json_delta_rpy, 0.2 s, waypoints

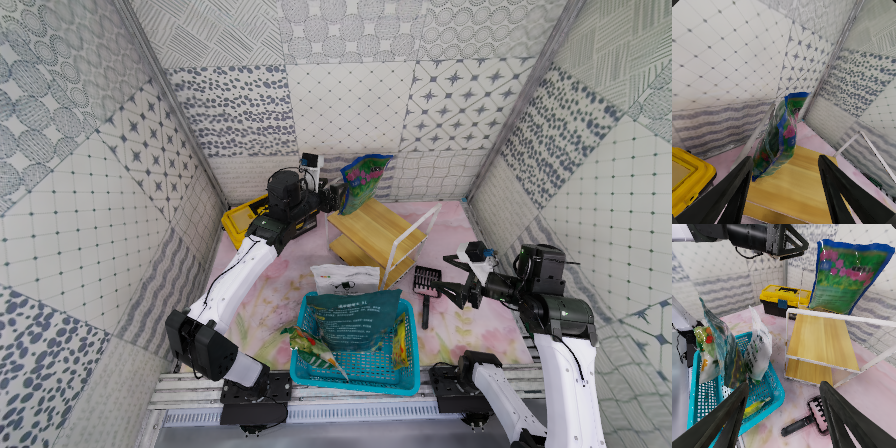R 183 -191 345, 54 75 -39, 81 -58 2, 73. L 424 63 416, 75 -64 -16, -59 -76 25, 71. Camera -107 66 894, 63 -1 -78, -3 -100 -1

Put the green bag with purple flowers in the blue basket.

{"right": {"position": {"x": 0.1, "y": 0.1, "z": 0.0}, "grip": 0.80}, "left": {"position": {"x": 10.0, "y": -6.1, "z": -3.6}, "rotation": {"roll": 0.0, "pitch": 1.5, "yaw": 1.0}, "grip": 0.76}}
